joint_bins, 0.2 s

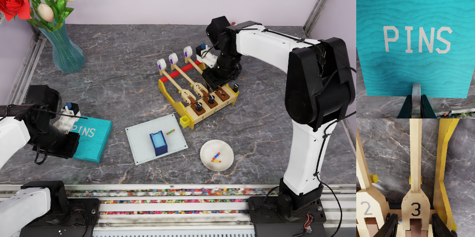R joints 23 115 88 -54 -2 -12, 386 -138 69, 14 9 -99, 55 -83 0, 44. L joints 1 57 31 -55 1 11, 162 300 55, 14 -3 -99, -20 -98 0, 10. Camera -120 2 709, 51 -2 -86, -1 -100 1

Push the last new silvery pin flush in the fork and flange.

128 128 128 128 128 128 123 128 128 128 128 129 128 27
